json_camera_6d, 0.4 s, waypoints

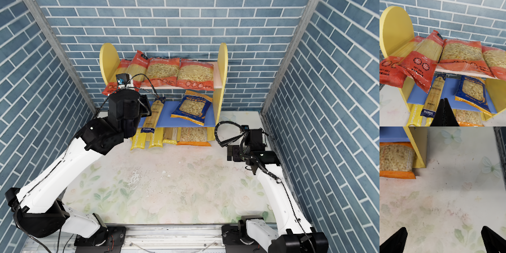R 226 113 795, 0 3 100, 100 -1 1, 92. L -183 -106 632, -4 -60 80, 99 -14 -6, 0. Camera 881, 0 -64 -77
{"right": {"position": [0.226, 0.113, 0.795], "rotation": [-0.007, -0.999, 0.033, 1.000, -0.007, 0.005], "gripper": 0.092}, "left": {"position": [-0.183, -0.106, 0.632], "rotation": [-0.149, -0.783, -0.604, 0.988, -0.145, -0.056], "gripper": 0.000}}

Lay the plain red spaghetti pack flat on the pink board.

{"right": {"position": [0.226, 0.113, 0.795], "rotation": [-0.007, -0.999, 0.032, 1.000, -0.007, 0.005], "gripper": 0.092}, "left": {"position": [-0.201, -0.104, 0.617], "rotation": [-0.197, -0.776, -0.600, 0.977, -0.202, -0.060], "gripper": 0.000}}
